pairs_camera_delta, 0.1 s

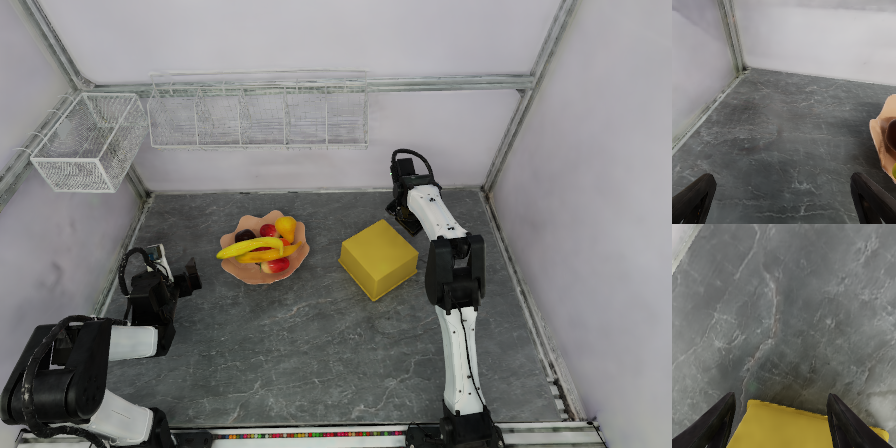R 205 -6 1052, 16 31 94, 65 68 -33, 67. L -417 109 922, -23 -52 82, 97 -19 15, 97. Camera 892, -1 -63 -77

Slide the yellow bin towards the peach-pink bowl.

R: position x=-2 y=+7 z=+2 rotation rx=-1.6 ry=+0.4 rz=-0.3 grip=-1 | L: position x=+0 y=+0 z=+0
